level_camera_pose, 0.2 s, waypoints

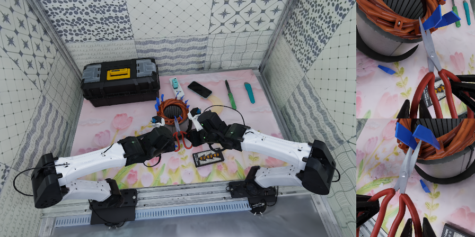R 31 762 402, -62 70 37, 76 41 50, 10. L -44 763 381, 40 71 58, 89 -46 -5, 10. Camera 930, -2 84 54, 100 2 0
R508691351438570537576541550010 L489691345540571558589454495010

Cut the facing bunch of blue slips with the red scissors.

R506686346435566537574544551000 L491686342544567560586450493000
